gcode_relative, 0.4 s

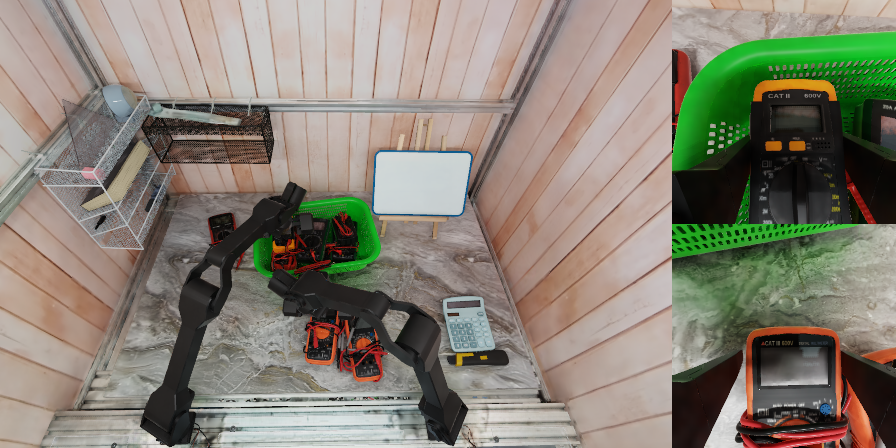R 277 -34 45, 33 -18 -92, -14 -98 14, 86. L 530 102 83, 51 14 -85, 16 -98 -6, 64. Camera -116 -59 907, 63 -1 -78, -1 -100 0

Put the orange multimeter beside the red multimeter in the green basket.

T1 G91 G1 X1.2 Y5.7 Z-0.2 A0.3 B-0.3 C1.5 S86.0
T2 G91 G1 X0.4 Y0.1 Z-6.9 A-0.1 B1.0 C0.0 S23.5
